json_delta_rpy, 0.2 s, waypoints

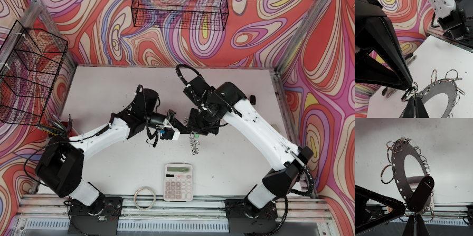R 223 -77 245, 9 20 -98, -21 -95 -21, 2. L 231 -45 226, -20 -95 -24, -69 31 -65, 2. Camera -123 -5 932, 50 0 -87, 1 -100 1

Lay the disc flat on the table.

{"right": {"position": {"x": -6.2, "y": 5.2, "z": -2.1}, "rotation": {"roll": 2.0, "pitch": 3.4, "yaw": 0.1}, "grip": 0.00}, "left": {"position": {"x": 3.2, "y": 0.8, "z": 8.0}, "rotation": {"roll": -2.1, "pitch": -15.5, "yaw": -4.3}, "grip": 0.00}}
